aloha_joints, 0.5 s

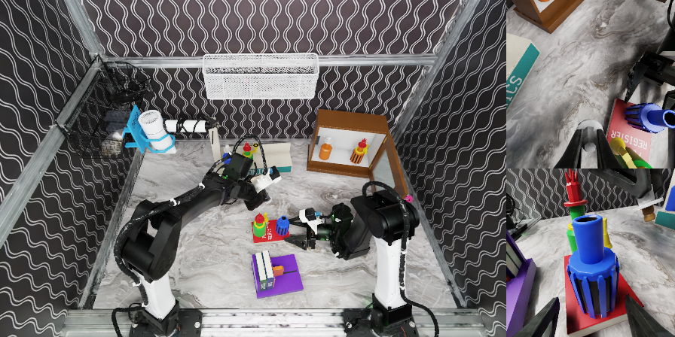R joints 16 124 28 73 -65 -15, 283 -67 35, 13 98 -16, 98 -15 -10, 66. L joints -31 103 73 -23 24 28, 363 15 125, 26 -62 -74, -92 -40 1, 15. Camera -122 51 888, 62 1 -78, 0 -100 -1
[-0.537, 1.804, 1.275, -0.397, 0.422, 0.494, 0.17, 0.271, 2.166, 0.491, 1.282, -1.131, -0.254, 0.71]

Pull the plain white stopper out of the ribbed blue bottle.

[-0.385, 1.860, 0.939, 0.343, 0.618, 0.391, 0.00, 0.147, 2.016, 0.469, 1.134, -1.277, -0.392, 0.71]
